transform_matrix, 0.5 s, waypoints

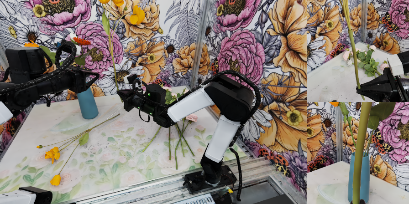R 331 1 269, 73 67 11, 67 -74 3, 5. L 270 90 391, 63 -76 -18, -77 -64 0, 44. Camera -284 7 633, 80 -20 -57, -25 -97 0
right matrix: -0.099 0.674 0.732 0.331 -0.051 -0.738 0.673 0.001 0.994 0.030 0.108 0.269; gripper: 0.005
left matrix: 0.117 -0.768 0.630 0.270 -0.134 -0.641 -0.756 0.090 0.984 0.004 -0.178 0.391; gripper: 0.044

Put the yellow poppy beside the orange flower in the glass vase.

right matrix: -0.116 0.702 0.703 0.329 -0.071 -0.712 0.699 0.006 0.991 0.031 0.133 0.275; gripper: 0.000
left matrix: 0.115 -0.768 0.631 0.270 -0.133 -0.641 -0.756 0.090 0.984 0.004 -0.176 0.391; gripper: 0.045
